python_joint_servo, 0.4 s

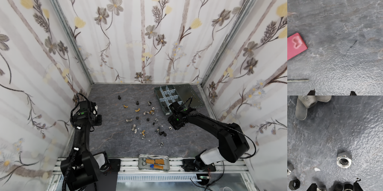R joints 29 86 55 -46 0 82, 256 -158 73, 18 11 -98, -78 -59 -21, 38. L joints 20 65 51 -54 6 9, 243 376 140, 38 5 -92, 14 -99 0, 39. Camera -130 69 884, 63 -1 -77, 0 -100 2
right.servo_j([0.510, 1.496, 0.952, -0.802, 0.002, 1.432])
right.gripper.move(0.038)
left.servo_j([0.352, 1.141, 0.898, -0.941, 0.099, 0.165])
left.gripper.move(0.039)

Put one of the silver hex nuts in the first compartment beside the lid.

right.servo_j([0.510, 1.494, 0.952, -0.813, 0.004, 1.428])
right.gripper.move(0.037)
left.servo_j([0.357, 1.126, 0.881, -0.950, 0.094, 0.138])
left.gripper.move(0.040)
